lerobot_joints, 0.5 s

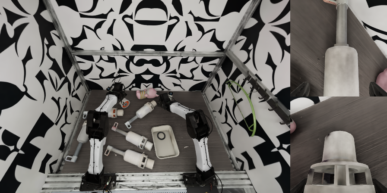R joints 22 130 96 -21 23 39, 547 -168 44, 63 -18 -76, -39 -91 -10, 87. L joints -10 131 111 -34 -10 -54, 577 235 95, 58 8 -81, 62 -69 38, 83. Camera -91 66 900, 65 -5 -76, -3 -100 4
{"right_j1.pos": 21.5, "right_j2.pos": 130.4, "right_j3.pos": 96.3, "right_j4.pos": -21.3, "right_j5.pos": 22.9, "right_j6.pos": 38.9, "right_grip.pos": 99, "left_j1.pos": -9.7, "left_j2.pos": 130.7, "left_j3.pos": 111.0, "left_j4.pos": -34.4, "left_j5.pos": -9.6, "left_j6.pos": -54.2, "left_grip.pos": 95}

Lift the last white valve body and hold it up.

{"right_j1.pos": 21.5, "right_j2.pos": 130.4, "right_j3.pos": 96.3, "right_j4.pos": -21.3, "right_j5.pos": 22.9, "right_j6.pos": 38.9, "right_grip.pos": 100, "left_j1.pos": -9.7, "left_j2.pos": 130.7, "left_j3.pos": 111.0, "left_j4.pos": -33.2, "left_j5.pos": -10.2, "left_j6.pos": -54.3, "left_grip.pos": 94}
